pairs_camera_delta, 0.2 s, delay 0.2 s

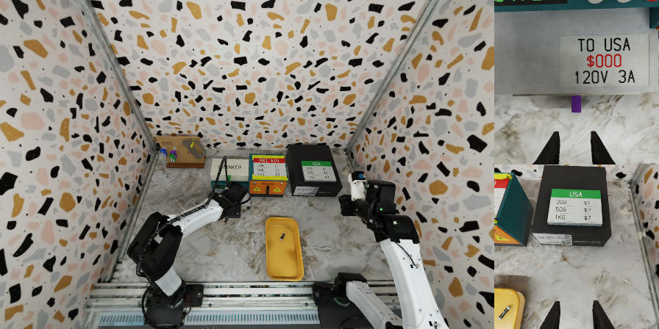R 358 126 746, -1 -11 99, 100 0 1, 30. L -78 203 908, -2 25 97, 100 3 1, 29. Camera 905, 2 -63 -78

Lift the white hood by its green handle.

R: rotation rx=+0.1 ry=+0.0 rz=+0.0 grip=-1 | L: position x=+1 y=-2 z=-8 rotation rx=+0.1 ry=+0.5 rz=-0.6 grip=+1
